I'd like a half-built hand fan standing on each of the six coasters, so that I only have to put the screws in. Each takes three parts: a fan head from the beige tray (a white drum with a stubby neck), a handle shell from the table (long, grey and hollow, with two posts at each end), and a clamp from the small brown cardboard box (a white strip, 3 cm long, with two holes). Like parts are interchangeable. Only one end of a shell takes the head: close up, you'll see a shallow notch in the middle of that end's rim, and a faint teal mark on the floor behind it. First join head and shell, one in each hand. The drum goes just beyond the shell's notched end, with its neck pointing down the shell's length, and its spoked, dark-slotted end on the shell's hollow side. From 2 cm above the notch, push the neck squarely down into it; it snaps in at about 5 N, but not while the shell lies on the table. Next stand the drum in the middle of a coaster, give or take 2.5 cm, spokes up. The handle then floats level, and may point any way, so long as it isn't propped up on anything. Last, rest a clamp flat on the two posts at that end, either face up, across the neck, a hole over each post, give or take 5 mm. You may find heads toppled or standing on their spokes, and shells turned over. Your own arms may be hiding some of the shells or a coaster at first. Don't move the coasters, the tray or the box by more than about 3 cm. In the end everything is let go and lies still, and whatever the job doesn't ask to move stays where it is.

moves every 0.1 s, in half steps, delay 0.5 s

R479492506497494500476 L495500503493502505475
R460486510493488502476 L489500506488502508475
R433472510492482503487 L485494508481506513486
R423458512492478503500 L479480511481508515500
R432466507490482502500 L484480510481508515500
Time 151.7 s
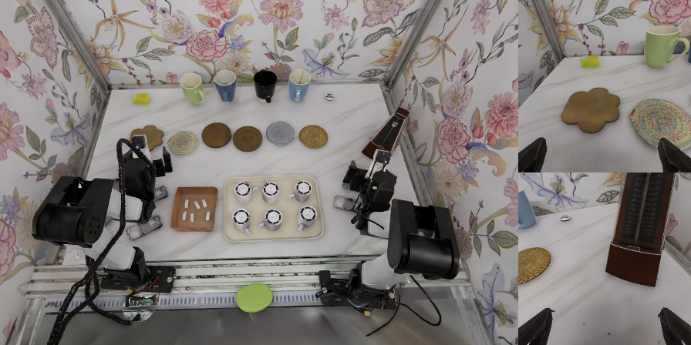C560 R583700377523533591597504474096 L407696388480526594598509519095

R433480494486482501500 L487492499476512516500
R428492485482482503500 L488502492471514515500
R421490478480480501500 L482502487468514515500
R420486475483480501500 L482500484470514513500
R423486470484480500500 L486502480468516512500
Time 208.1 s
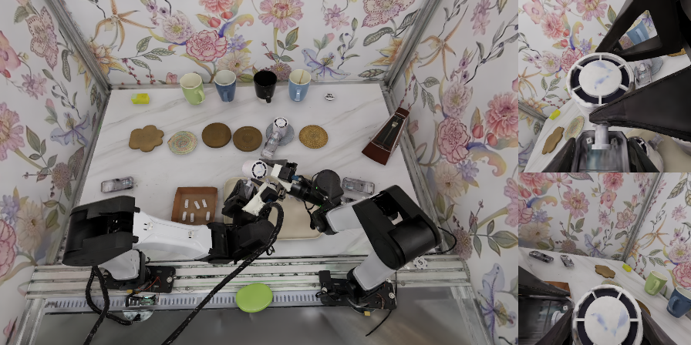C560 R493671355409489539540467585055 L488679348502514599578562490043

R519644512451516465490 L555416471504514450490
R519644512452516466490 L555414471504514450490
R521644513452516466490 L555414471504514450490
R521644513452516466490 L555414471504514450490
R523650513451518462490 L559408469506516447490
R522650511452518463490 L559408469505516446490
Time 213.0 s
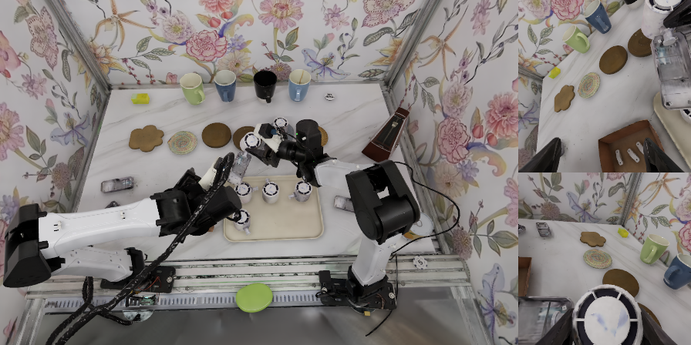C560 R488681386411521541536476590055 L457674352490552585579556476069

R497538548473494482490 L460550510473522516500
R504550538468494482490 L468550509473526513500
R505564537463494481490 L468558512471528512500
R505572555461494481490 L454566516468528512500
R509562532465494485490 L469554508475524510500
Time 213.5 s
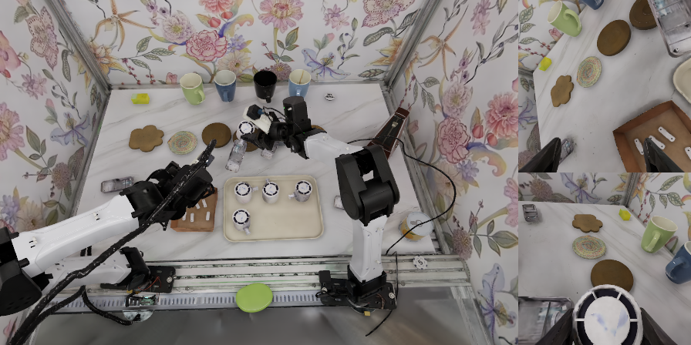C560 R484685401414536536531480593055 L444679356491564576574556462069

R516578500470494489490 L473558506473528506500
R514588478474494493490 L466570508468530504500
R507590483481494497490 L451580510463526502500
R503576487487496499490 L445578508463530500500
R503560487489496501490 L449570503464536495500
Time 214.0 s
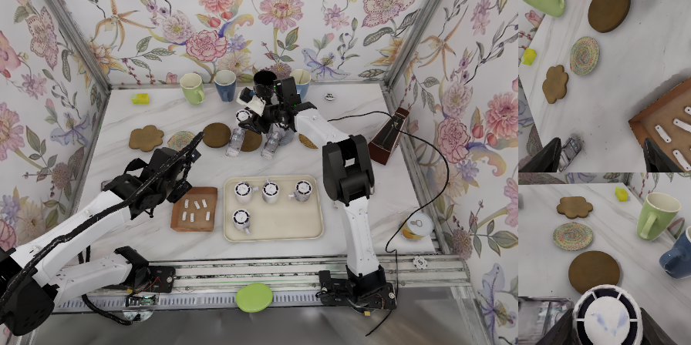C560 R482691417418549530528488595055 L433686361493574566567553448069

R504536490493496502490 L445564505465538491500
R502520494496496505490 L442546508470540489500
R502516494496496505490 L443528511472542486500
R502516494496496505490 L442518508474542485500
R501518493496496505490 L466518497478536486500
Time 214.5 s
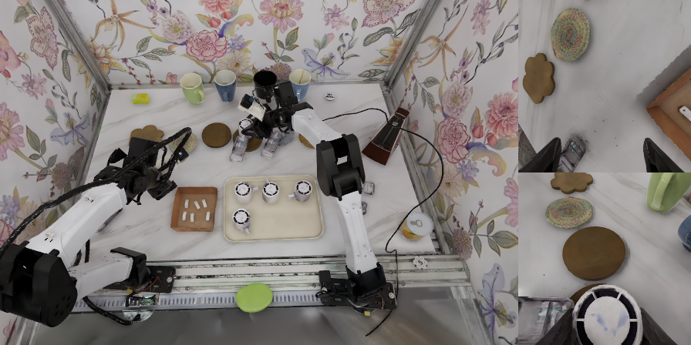C560 R484704416421557524527497596055 L422695364497585553561543434069

R501518493496496505490 L467516489472536486500
R502518491495498503490 L461510484467538487500
R502518491495498503490 L458506487465534488500
R502514491495498503490 L455506479464534487500
R498504493496496505490 L468510464462534485500
